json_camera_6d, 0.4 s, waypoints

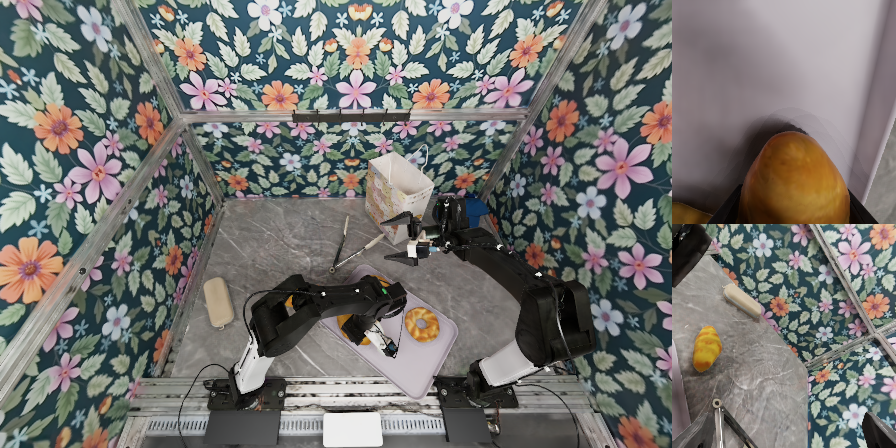R 140 46 746, -99 12 11, -14 -96 -23, 92. L 66 328 834, -12 65 75, -69 49 -53, 57. Camera 881, -1 -63 -77
{"right": {"position": [0.140, 0.046, 0.746], "rotation": [-0.083, 0.243, -0.967, -0.145, -0.963, -0.229], "gripper": 0.092}, "left": {"position": [0.066, 0.328, 0.834], "rotation": [0.712, 0.584, -0.389, -0.692, 0.491, -0.529], "gripper": 0.057}}

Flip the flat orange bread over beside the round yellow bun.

{"right": {"position": [0.140, 0.046, 0.747], "rotation": [-0.090, 0.242, -0.966, -0.145, -0.963, -0.228], "gripper": 0.092}, "left": {"position": [0.065, 0.328, 0.833], "rotation": [0.710, 0.583, -0.395, -0.695, 0.488, -0.528], "gripper": 0.056}}
